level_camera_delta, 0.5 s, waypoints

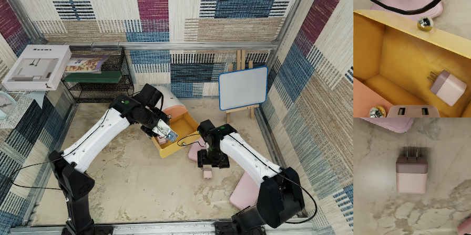R 149 767 350, 0 100 1, 100 0 0, 79. L -50 636 456, 43 86 27, -59 49 -64, 41. Camera 889, 0 78 63, 100 0 0

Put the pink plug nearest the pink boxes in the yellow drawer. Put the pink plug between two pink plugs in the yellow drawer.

R501529505499505499501 L535565536502512506479
